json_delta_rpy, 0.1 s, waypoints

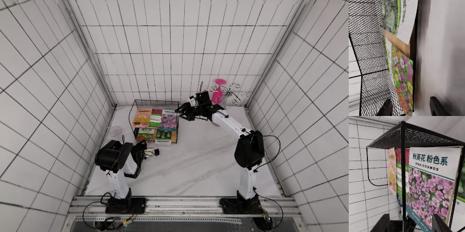R 452 23 240, 28 82 -49, -2 -51 -86, 50. L 357 255 29, 91 -6 -41, -41 2 -91, 44. Camera -124 47 889, 65 0 -76, 0 -100 0

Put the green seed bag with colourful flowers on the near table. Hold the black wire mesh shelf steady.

{"right": {"position": {"x": 0.4, "y": 5.0, "z": -0.4}, "rotation": {"roll": 0.4, "pitch": 0.2, "yaw": -0.5}}, "left": {"position": {"x": 26.5, "y": 0.2, "z": -3.8}, "rotation": {"roll": 1.2, "pitch": 0.4, "yaw": -0.5}, "grip": 0.49}}
